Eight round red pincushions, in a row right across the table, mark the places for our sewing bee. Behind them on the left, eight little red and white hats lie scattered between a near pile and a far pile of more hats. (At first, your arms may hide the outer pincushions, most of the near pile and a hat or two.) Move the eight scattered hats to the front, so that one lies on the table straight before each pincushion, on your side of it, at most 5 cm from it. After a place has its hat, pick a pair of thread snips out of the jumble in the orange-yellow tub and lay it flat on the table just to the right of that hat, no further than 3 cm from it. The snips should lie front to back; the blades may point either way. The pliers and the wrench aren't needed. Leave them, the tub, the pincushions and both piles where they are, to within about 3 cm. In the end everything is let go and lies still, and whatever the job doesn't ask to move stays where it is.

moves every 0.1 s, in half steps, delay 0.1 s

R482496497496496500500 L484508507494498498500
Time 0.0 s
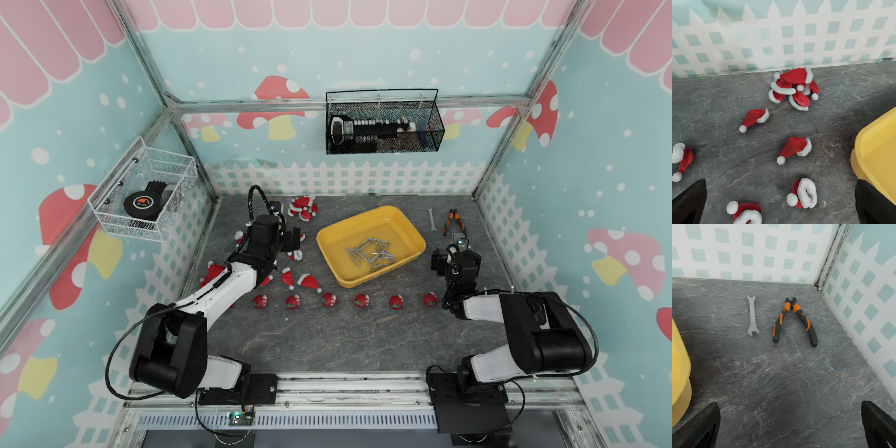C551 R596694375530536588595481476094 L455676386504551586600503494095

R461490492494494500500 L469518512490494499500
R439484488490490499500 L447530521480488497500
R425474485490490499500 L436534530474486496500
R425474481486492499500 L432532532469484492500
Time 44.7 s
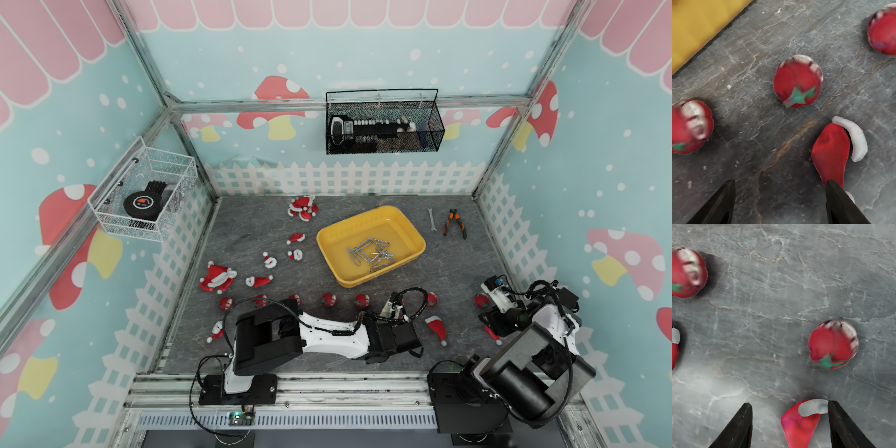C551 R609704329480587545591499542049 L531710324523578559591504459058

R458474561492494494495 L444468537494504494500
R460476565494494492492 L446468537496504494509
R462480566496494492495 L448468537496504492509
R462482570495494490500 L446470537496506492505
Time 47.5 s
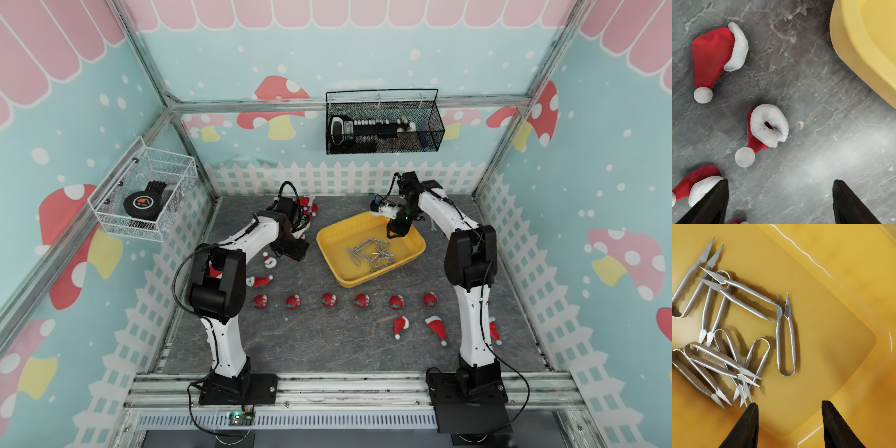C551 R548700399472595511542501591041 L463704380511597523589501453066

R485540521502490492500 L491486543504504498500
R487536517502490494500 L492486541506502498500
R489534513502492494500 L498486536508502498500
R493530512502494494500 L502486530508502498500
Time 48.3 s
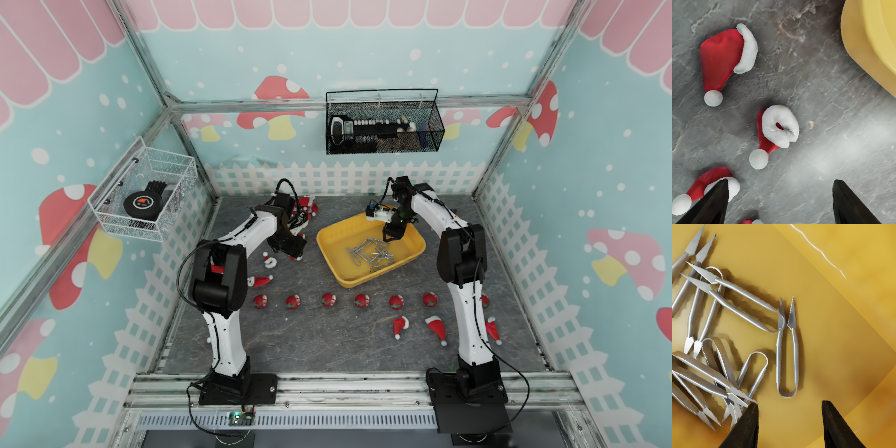C551 R545707400474596508538503593041 L461704382511597520587500451066

R493534510504496496500 L503492522508500498500
R494536508502496496500 L501496514
R496534506502496494500 L500498508
R496530506502496494500 L500498504
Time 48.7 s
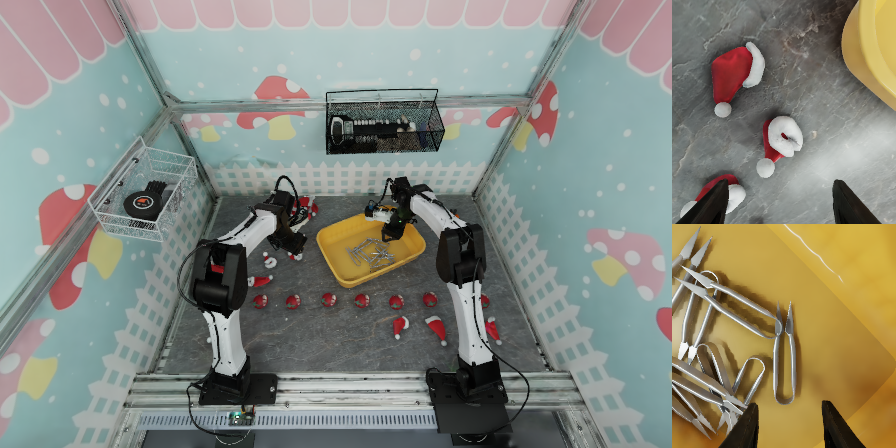C551 R545708401473596509537502593041 L461703385512597523587501451066

R496526506502498494500
R496526504
R498526504
R498524502
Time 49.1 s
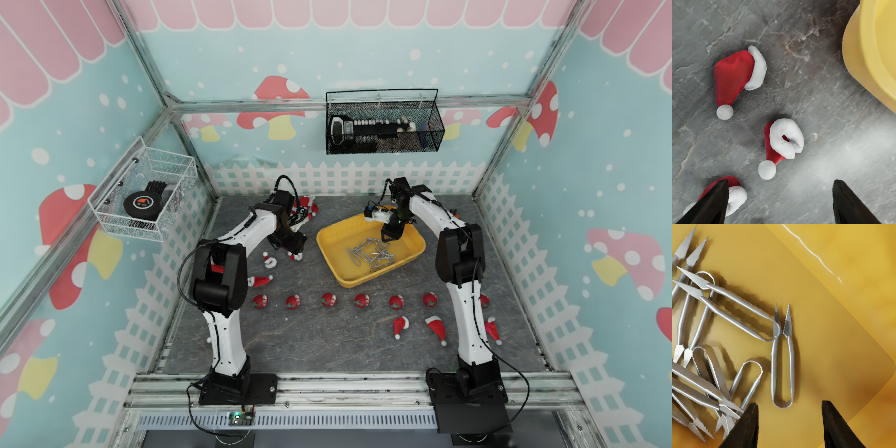C551 R544709401474596509537501593041 L461702385512596524587501451066

R500514502
R502504502
hold
hold
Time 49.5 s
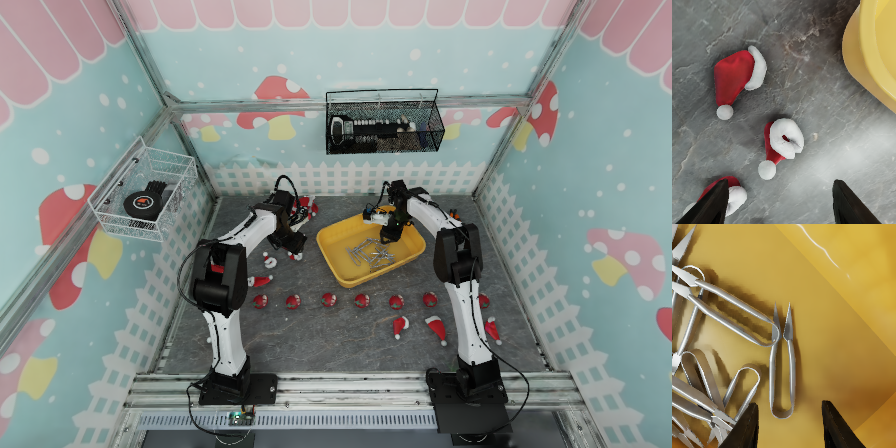C551 R544712401476597509536501593041 L461702385512596524587501451066

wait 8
R498496502
hold
R500496502
R500496502
R498496502
R498496502
R500496502
R498482502502490498500 L502518502
R496468500504482496500 L502534506
R488460499508470492500 L504552508
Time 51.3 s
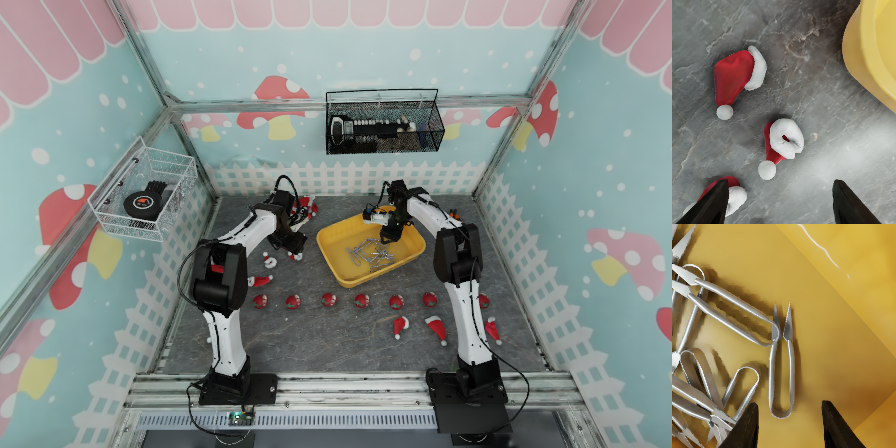C551 R544711402476597509534500594041 L461703386512596524587501451066

R481466491507462486500 L506566508
R475480481507456480500 L506568504
R471490480507452478500 L506562506
R471504478507450476500 L508552506
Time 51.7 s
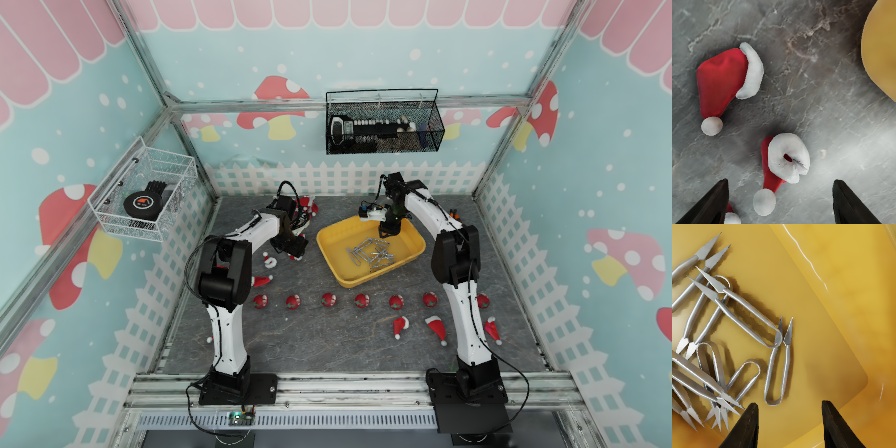C551 R540703402479597512514491599041 L461712387512597523587501451066

R475508481507452476500 L508546506
R477512485507452476500 L506542502
R477514487507452476500 L506540500
R477516489507452476500 L504532498
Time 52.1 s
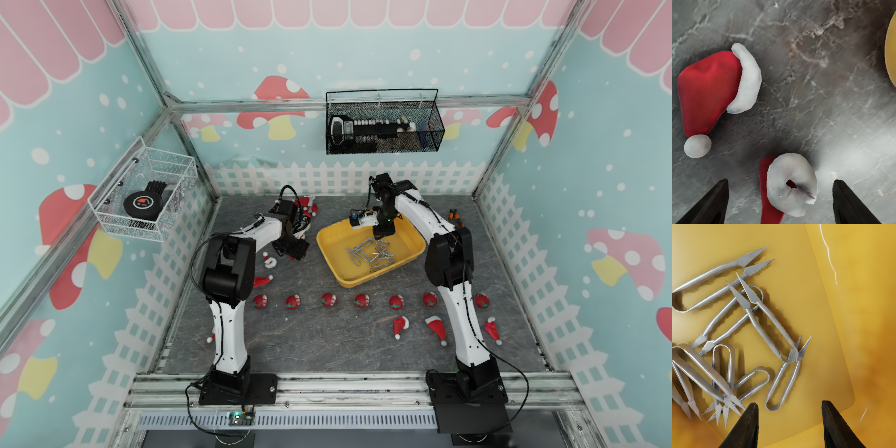C551 R534702400485598513489485598041 L462717389512596524587501451066

R477520487504452474500 L504528496
R475524489504452474500 L504522494498500500495
R475528489504452474500 L504520492498500500495
R479536489504452472500 L501518490498500500492
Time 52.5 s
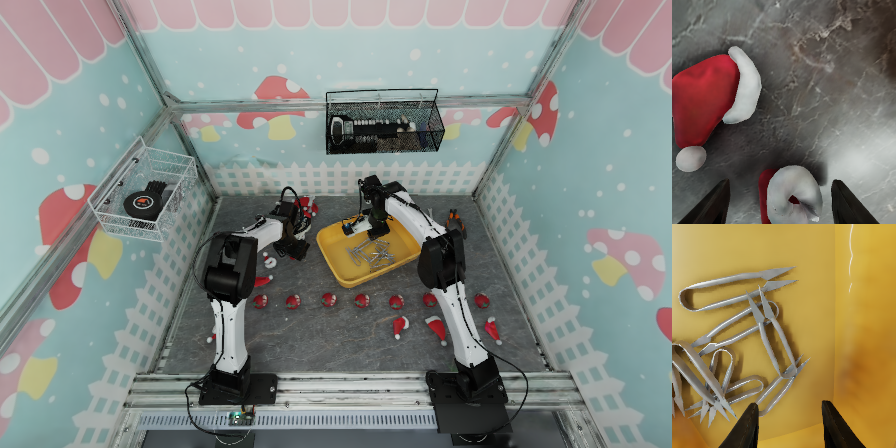C551 R529703399490598515468483593041 L462719389512596525587501451063

R481542491506452472500 L501516490498500500492
R490548497505462478500 L501516490498500500492
R496556502501474482500 L503516488498500500492
R506556502495486486500 L501512490498500500492
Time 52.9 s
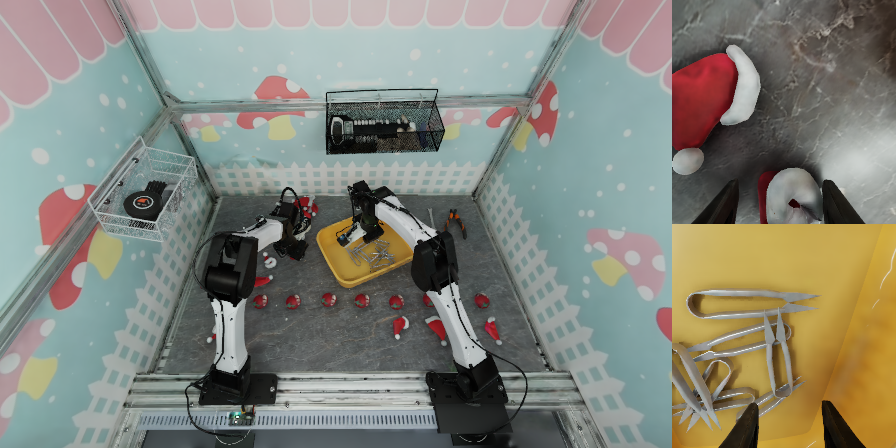C551 R524706398496599517445484582041 L462720389512596524587501451050

R510552503491492487500 L502506496498500500492
R508536502493496490500 L502502498500500500492
R506520502496498492500 L502502498500500500492
R510510495496500494500 L502502498500500500492
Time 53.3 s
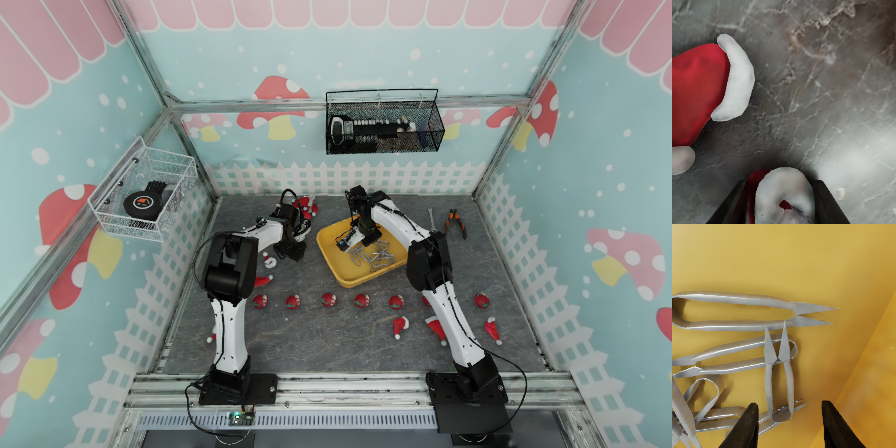C551 R524712399499599515442487581041 L462720388513596524587501451040

R510510495498500494500 L500502498500500500492
R510514493496500494500 L500502498500498502492
R510514493496500494500 L498502498498498502492
R508514494496500494500 L498488496498500502492
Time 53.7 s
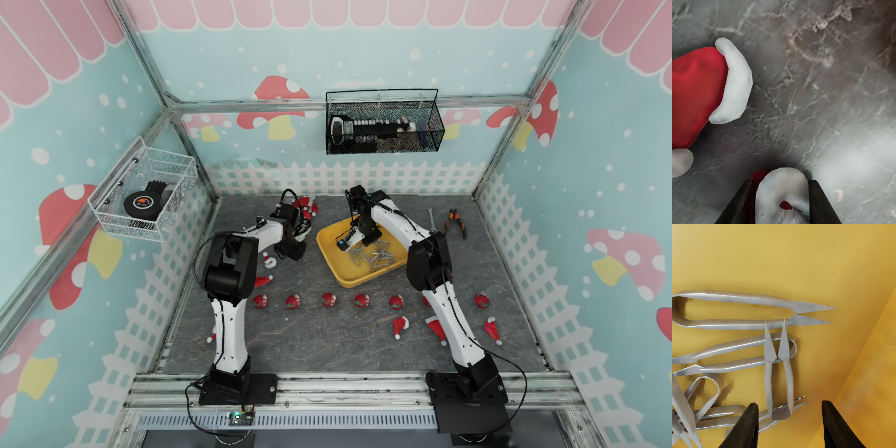C551 R524712399499599515442487581041 L462720389513596524587500451034

R508512496496500494500 L498474496498500502492
R506510496 L500452494498500502495
L502434496500500500495
R498496502 L504428500502500500506
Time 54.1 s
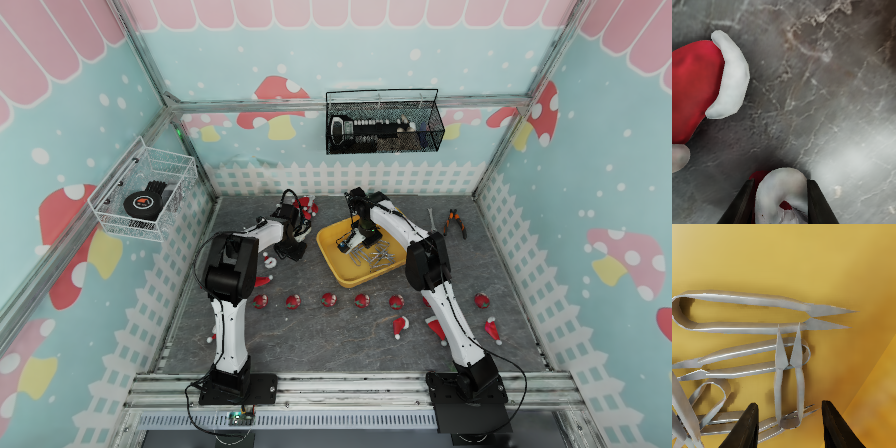C551 R526714398502599512442491581041 L462720386512597521587500451033

R498494502 L508422502506500500500
R496494502 L512420501510500497500
L514422499510500497500
L514428499510500497500
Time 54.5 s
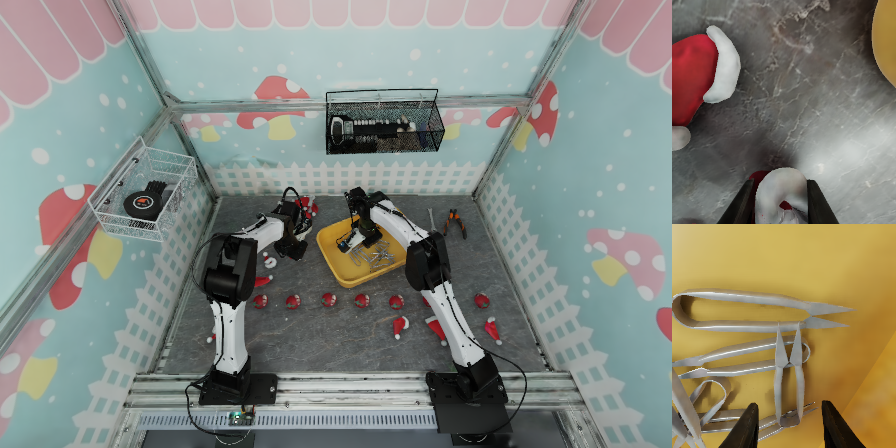C551 R526713398502599512442491581041 L464715385512597520587499451033

L510436501510498499500
L510442501508498500500
L510446501510498499500
L510446501510498497500
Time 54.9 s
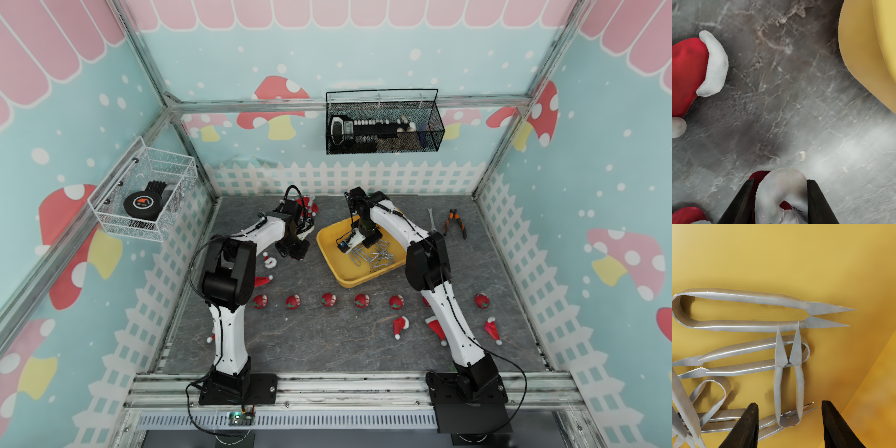C551 R526713398502599513442491581041 L466713383512597519587499451033

L510446501510498497500
L504450502510498497500
L502456504508500498500
L498460504508500500500
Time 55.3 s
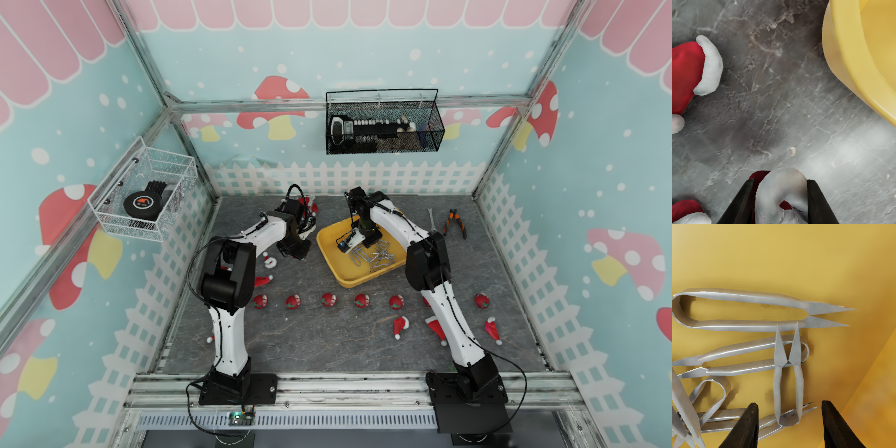C551 R526713398502599513442491581041 L467710383513597521587499451033

L498464504508500500500
L498462506508500500500
L498462504508500500500
L500466504506500500500
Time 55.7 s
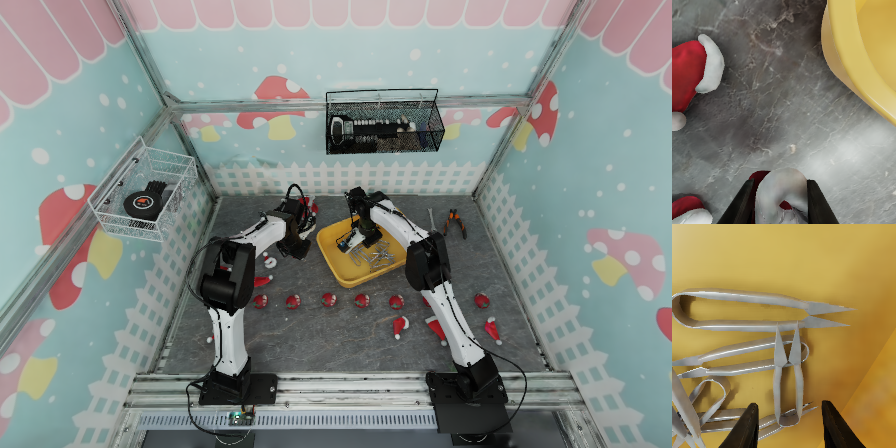C551 R526713398502599513442491581041 L467709382512597521587499451033

L500476506
L500490506
L502496506
L502498506
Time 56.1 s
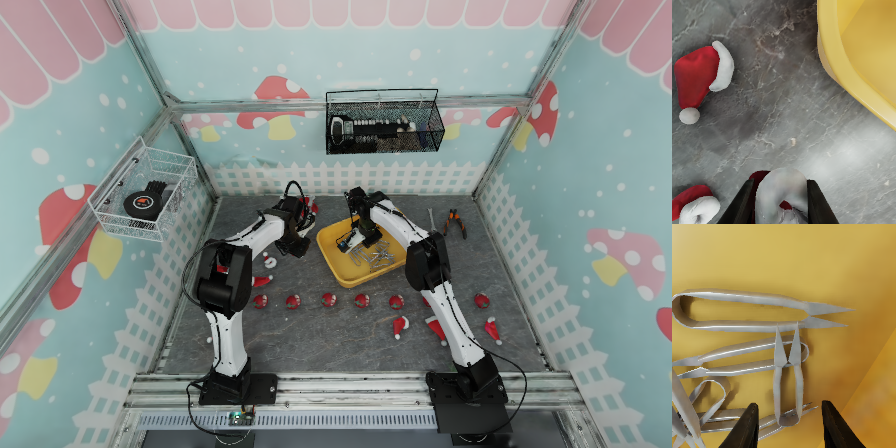C551 R525713398502599513442491581041 L467706382512597523587500451033

L502500504
hold
hold
hold
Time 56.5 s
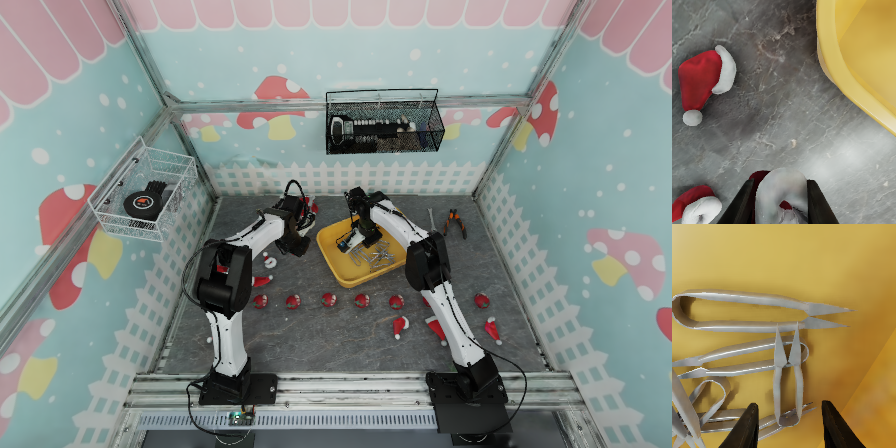C551 R525713398502599513442491581041 L467706383512596523587500451033

R498506502498498508500
R498514502497496516500
R496520502495494522500
R494516500495494524500
R493496512501496524500
R493496512503496518500
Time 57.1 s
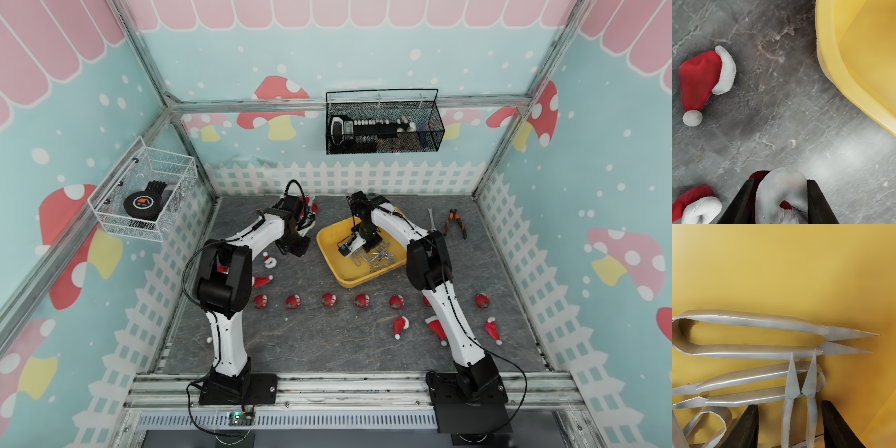C551 R525718396496600508441491580041 L467706383513596523587500451033

R493498512505498512500
R492502508505498510500
R494504508502498508500
R494506508502498508500
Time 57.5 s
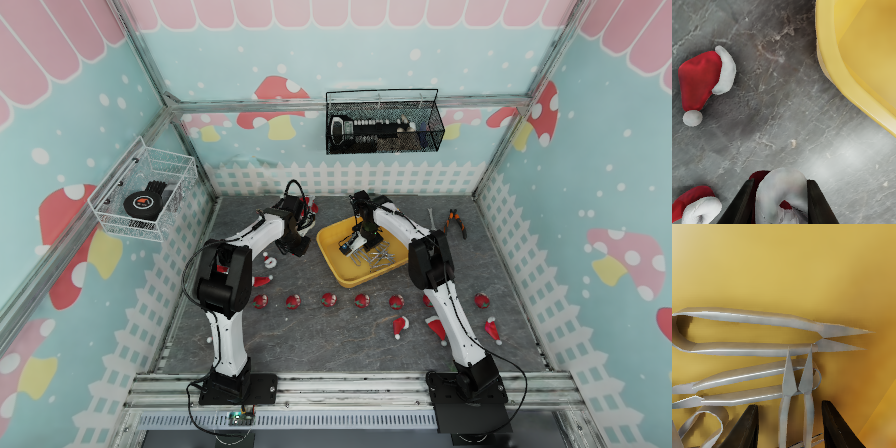C551 R525718397493599508440489580041 L467706383513596523587500451033

R494506508502498508500
R494506508502498508500
R494506508502500508500
R494506508502500508500
R494506508502500508495
R496506506500500506495
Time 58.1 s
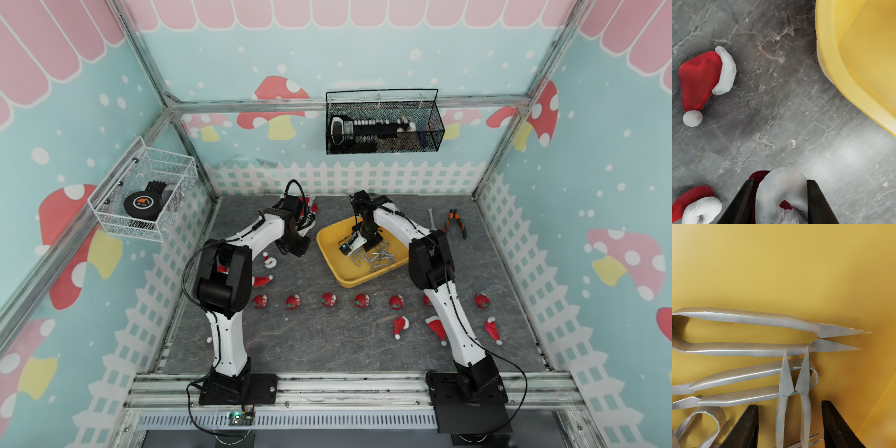C551 R524718397492599509440488579040 L467706383513596523587500451033

R498508504500500506492 L507502484500496500500
R500508502500500504493 L516504465500492500500
R504508498498500502492 L524504438500486498500
R504508496498500500494 L529496420500482498500
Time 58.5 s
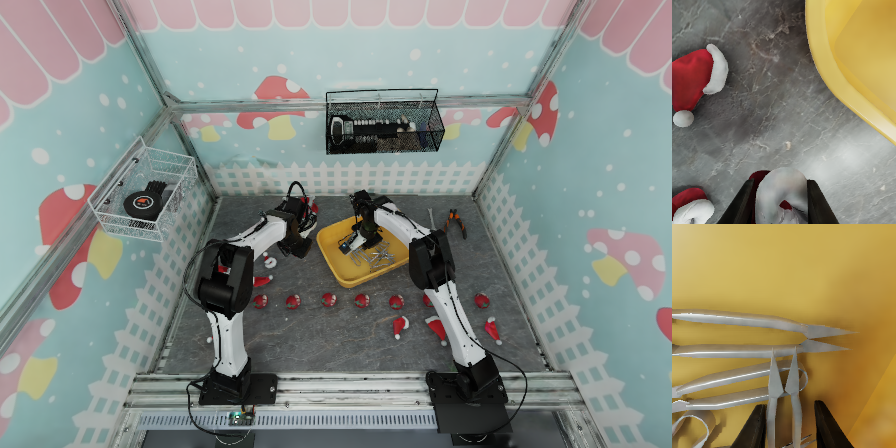C551 R524718398489599510440485579029 L470709379511597521588500453033

R504508498498500500492 L529480422504478498500
R504508498498500500494 L532474428508474498500
R504508498498500500492 L530482428506470498500
R504506498498500500493 L527490424504468498500
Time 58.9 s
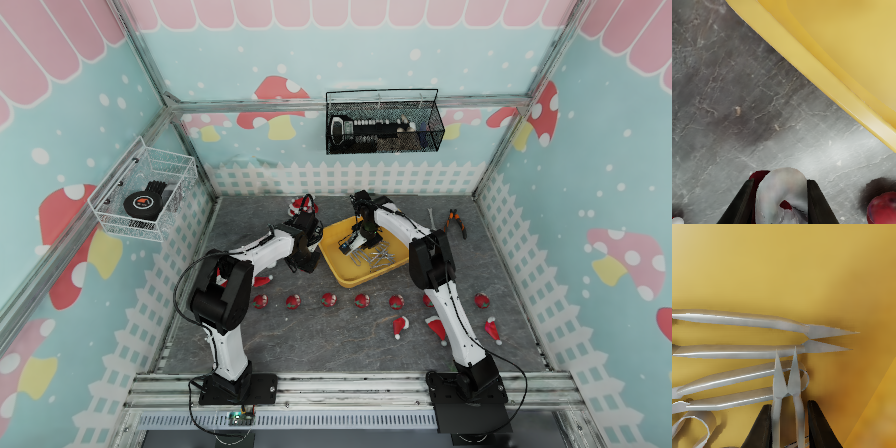C551 R524719398489599510440485579020 L477708366510597523591500459033

R504508498498500500492 L528492426504466498500
R504506496498500500492 L530492426504464498500
R504506496498500500495 L534490430504462498500
R504508496498500498495 L536492432504462498500
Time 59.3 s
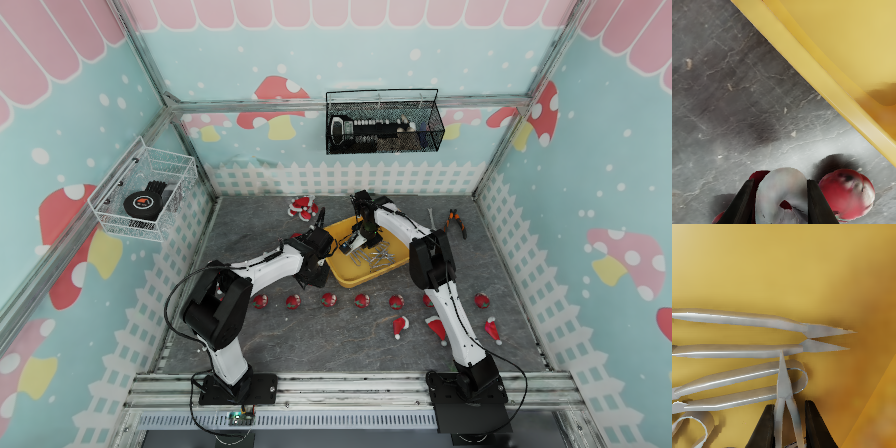C551 R524719398489599510441485579018 L483708355508597523595500469033

R504494496498500498506 L536494436504460500500
R504482496 L536498436502460500500
R504458498 L538498438502460502500
R504436498498502500500 L539502442500460502500
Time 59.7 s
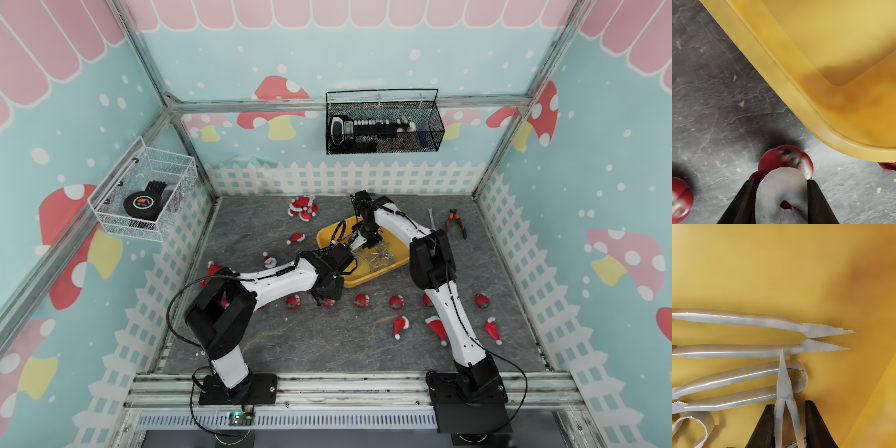C551 R524718398489599510440485579018 L495708343506596526599498483033

R512416495498512500500 L543504449500460504500
R523414489496522500500 L545506457500460504500
R545420477492532500500 L548510459500462506500
R557412477494540502500 L545510457500462506500
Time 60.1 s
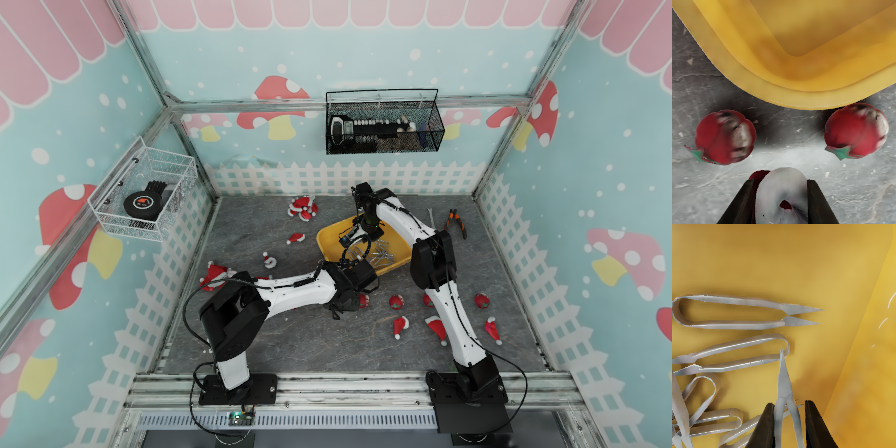C551 R525710399489599510445486582018 L507708335504596527600497497033

R569406476498544506500 L546514459500464506500
R575406477500548506500 L542518459500466508500
R577422477502548508500 L532528466500470508500
R569440484504544508500 L520534473501472510500
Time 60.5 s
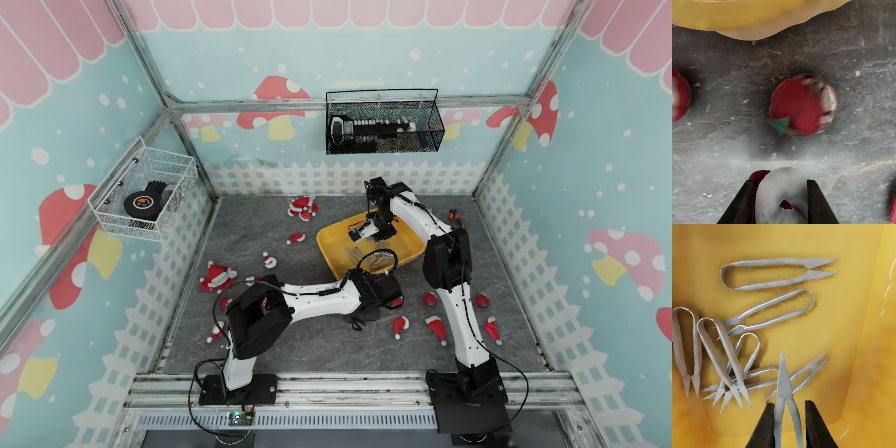C551 R536702395490599509461488591018 L518711329501596526600496508033

R549456487504534506500 L503528482501478510500
R538460496506528506500 L490524493501484510500
R530462498506524506500 L482520499502488508500
R532464496506522506500 L480518503502492508500
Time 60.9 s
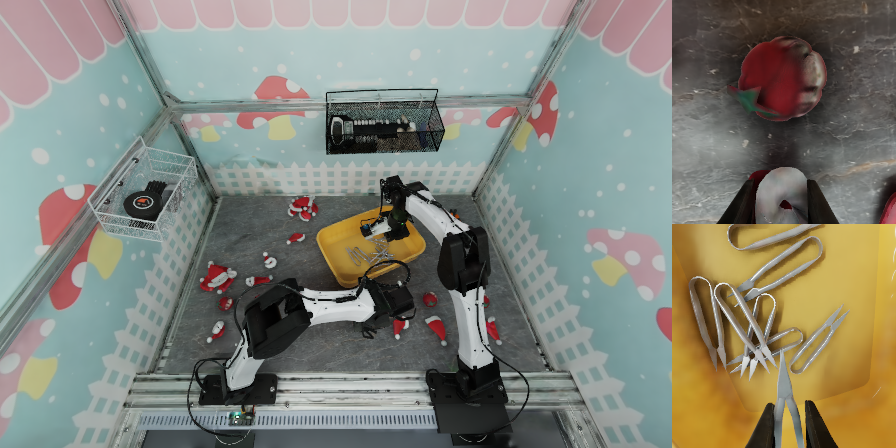C551 R546700392490599509478489597018 L522716325498597525599497517033

R528460496506518506500 L482520503502494508500
R524458499508516506500 L480520501502496508500
R518458499508514504500 L478520501503498510500
R516462497508512504500 L476520499501498510500
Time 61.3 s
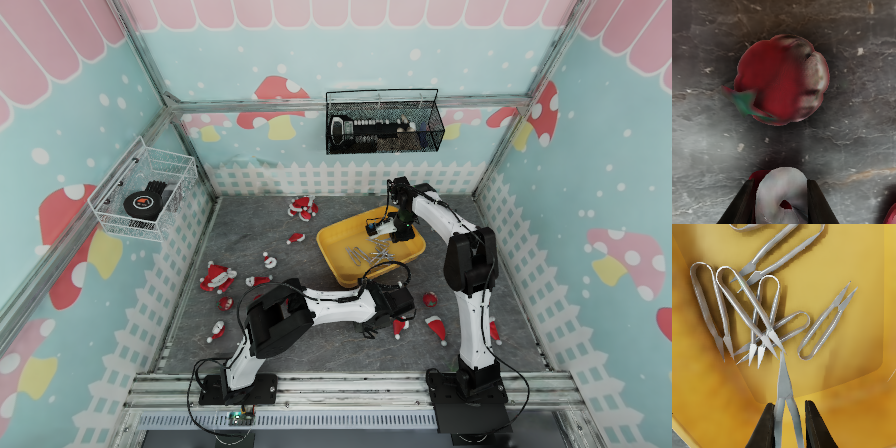C551 R550699391490599510484489598018 L523717326499597526598496519033

R516462499506510504500 L474522500501498510500
R518464499506510504500 L474524498501498510500
R516464499506510504500 L472522498501498510500
R510464497506508504500 L472520498501498512500
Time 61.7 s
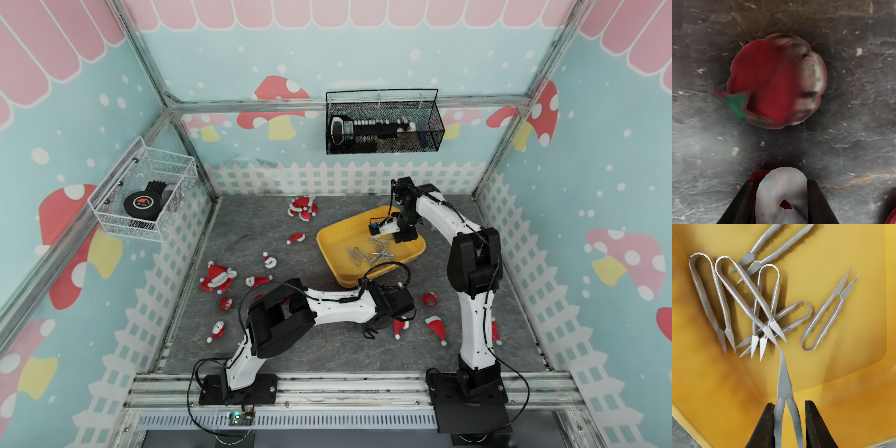C551 R553699391490599510487488599018 L523718326499597526598496519033

R504462500506506504500 L472516498501500512500
R500462500508506504500 L472514498501498512500
R500464500506506502500 L472512498501498510500
R500464500506506502500 L474512498501500510500
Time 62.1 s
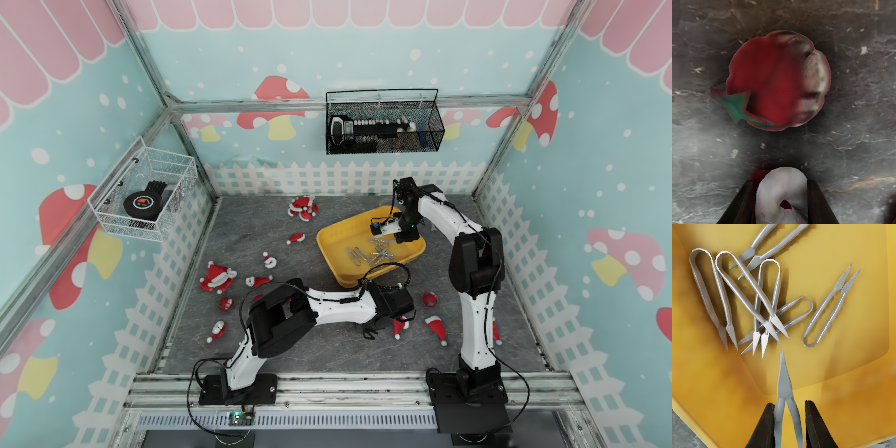C551 R553699391490599510489488599018 L523719326499597526598496519033

R500464502506504502500 L476510497501500510500
R500466502506504502500 L484506499500500506500
R500472502 L488502501
R500484502 L490502499
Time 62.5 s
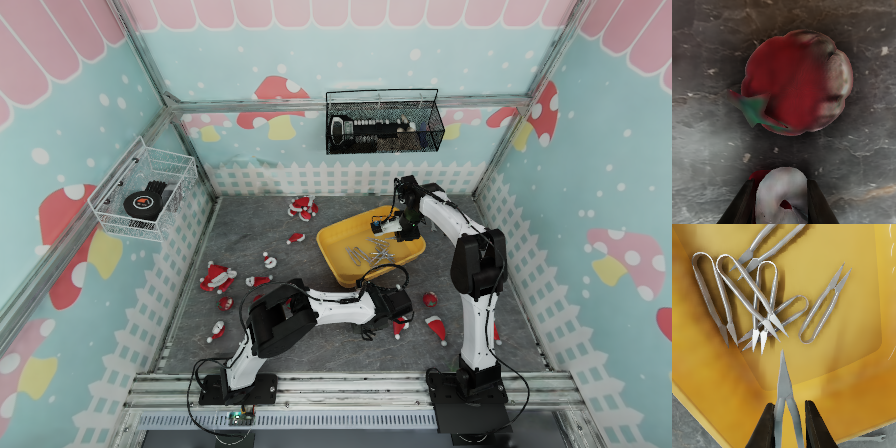C551 R553695391489599513491486599018 L521720326496596527598499519033

R500494502 L494500498
L494500498
L494500498
L494500498
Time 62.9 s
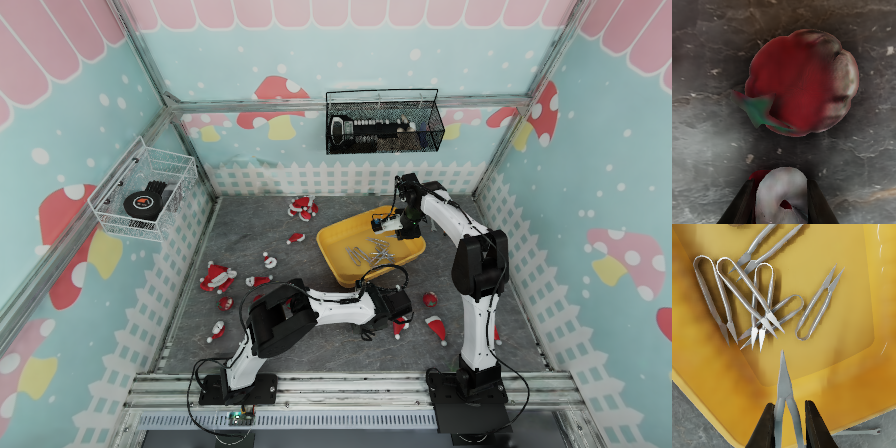C551 R553694391489598514491485599018 L521720326496596527598499519033

R500504502 L494500498
R500504502 L496500498
R500504500 L496500498
R500504500 L496500498
R500506500 L496500498
R502504500 L496500498
R502506500 L496500498
R502504500 L496500496
R500504500 L496500496
R500504500
R500504500
R500504500
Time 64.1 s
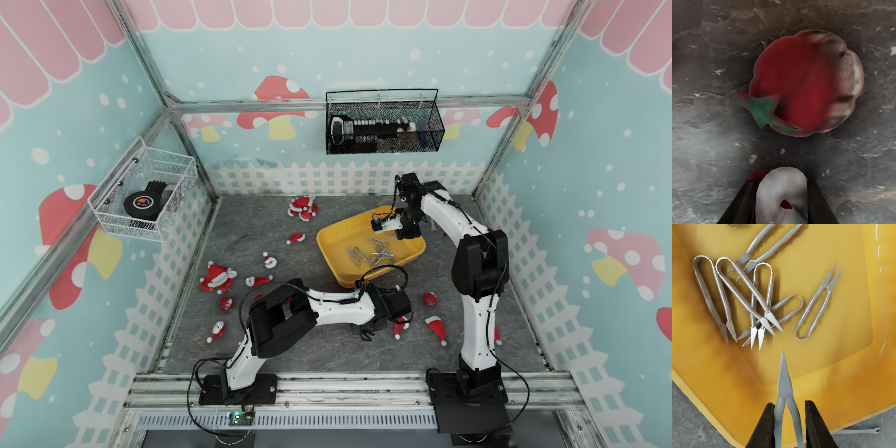C551 R553694391489598514491485599018 L520720326495596527598500519033

R500504500
R500504500
R500504500
R513502487500504500500 L502498500500500500514
R528500474498512500500 L502498500500500500505
R547496455498520500500 L504498500500500500508
R559476450502528502500 L508498502
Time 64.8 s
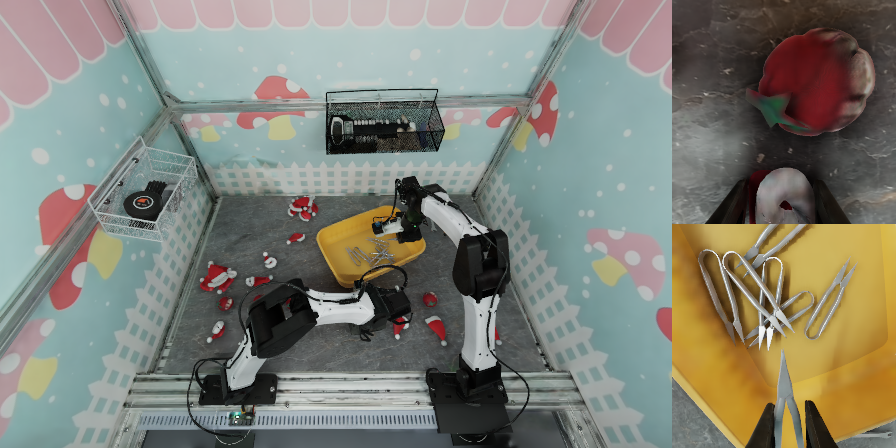C551 R556697387491599510494490599018 L519720325493596526598502519041

R565468450508534502500 L508498502500500496513
R563470450508538502500 L512498503500500496510
R561482450506540502500 L516480503500500494506
R561492450504542502500 L520462505502500492500
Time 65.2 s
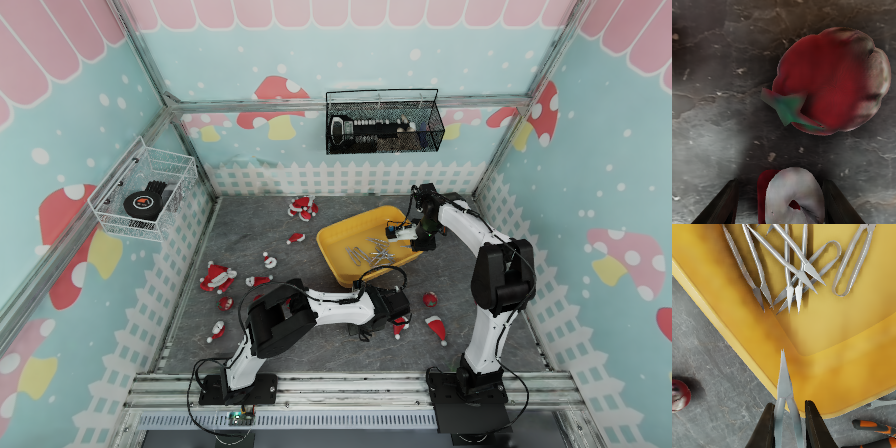C551 R566694378492599512509489599018 L517720325491596526598504519054

R563498448504544502500 L522434507502498492500
R563500448504544500500 L525408513503496490500
R561502448504546500500 L532390532507492486500
R561506450504546500500 L527388544509488485500
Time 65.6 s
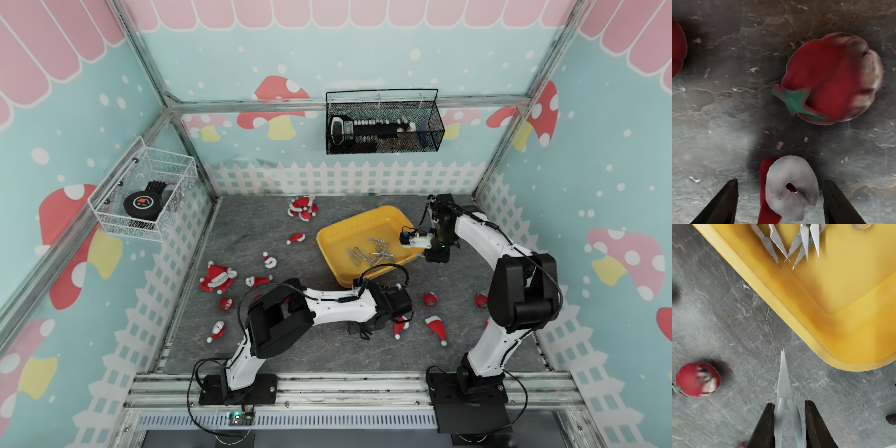C551 R577695367496599513532489594018 L518713325489596525598506519054

R561512450504548502500 L522402563511486487500
R563514450504548500500 L513416577511482489500
R561514450504548500500 L509432590511482491495
R561512450504548500500 L510446596514484493495
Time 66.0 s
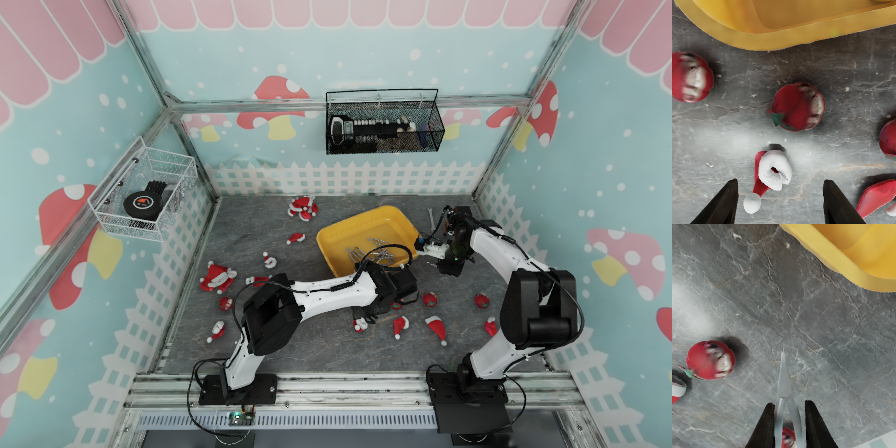C551 R587698358499599512554490584018 L519700334492596526597501526053

R561512448504548500500 L510466600514484497492
R561512448504548500500 L510478600512486499492
R561512448502548500500 L512484601514486499492
R561510446502548500500 L512484603514486497492
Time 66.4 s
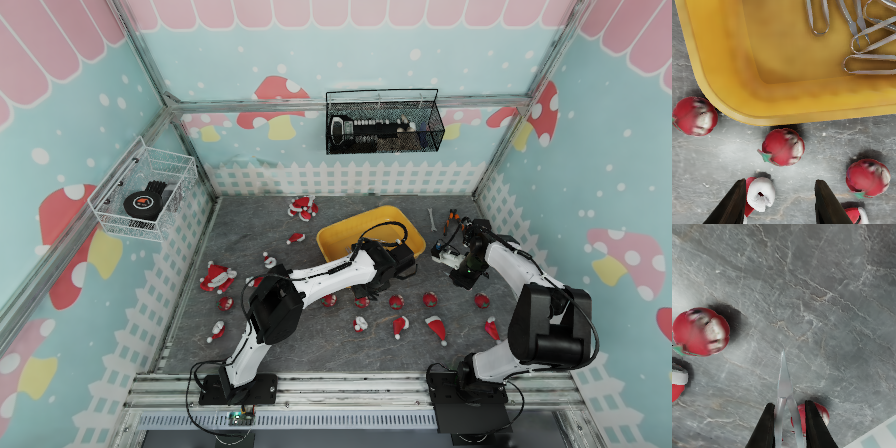C551 R598701348502599512573490568018 L520696347490595528594500534041

R561510444502548500500 L510490604516486497492
R561508442502546498500 L508498606516486497495
R561508444502544498500 L506512602514486497500
R561508444502542498500 L506524602514486497500
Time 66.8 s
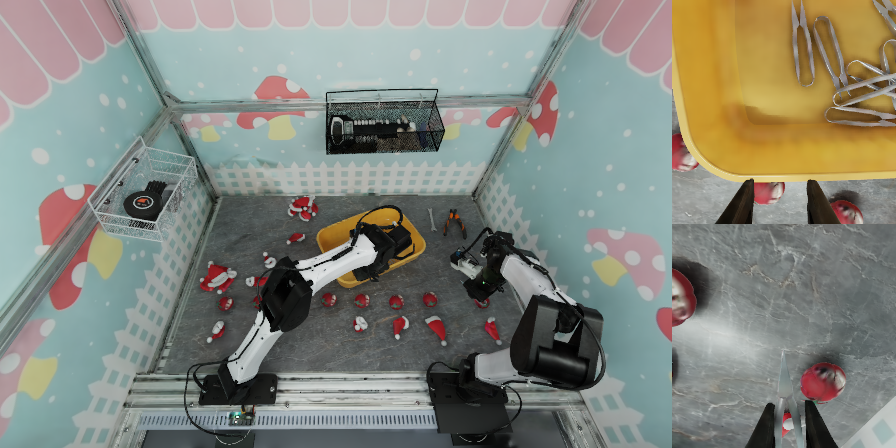C551 R608703339505599510587491548018 L520696361488595530591499541034

R561508442500542498500 L506538592514486497500
R561508442500540498500 L505548586516486497500
R559512442500538500500 L506552574518488495500
R559516440500536500500 L512552571519490491500
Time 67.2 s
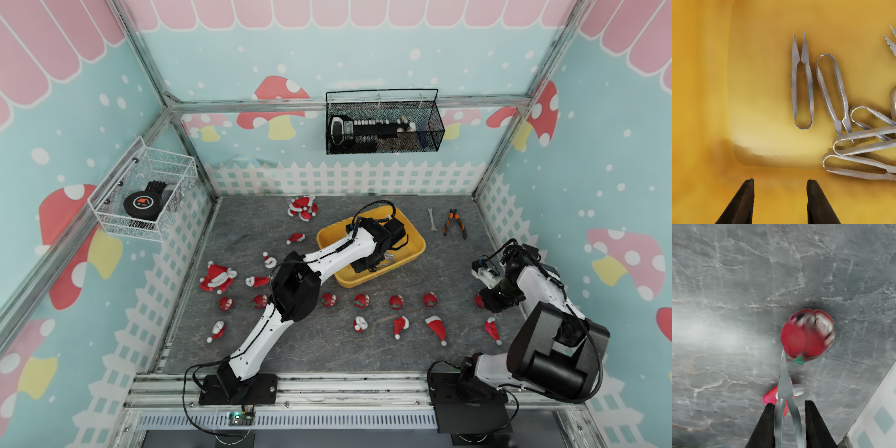C551 R617704331507599508595491529018 L518704369483594529589501546034

R555524443500532498500 L514546563519492491500
R549528449500528498500 L513544555517492491500
R534522468502516498500 L515534547516494493500
R527528478502512498500 L515524541514496493500
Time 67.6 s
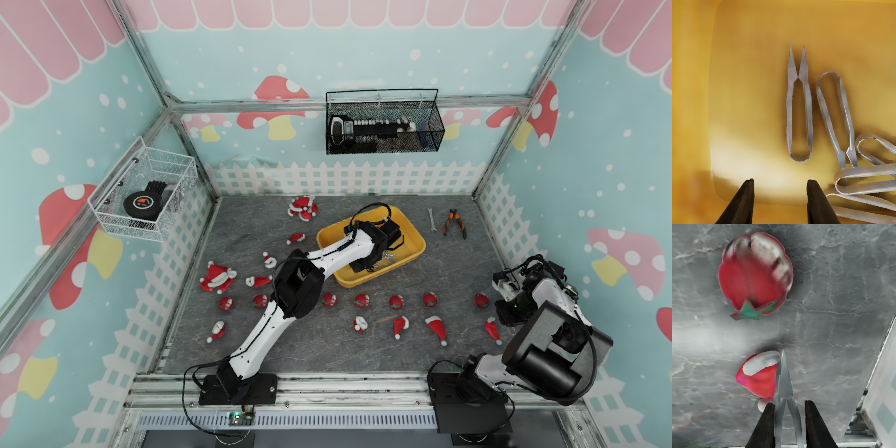C551 R626707321508600506599491509018 L517711373483594531587499549034

R519534485502510498500 L514516539514496493500
R515540485500510500500 L512514537514496493500
R511530489500508500500 L510514533512496495500
R508526498 L508512532512496495500
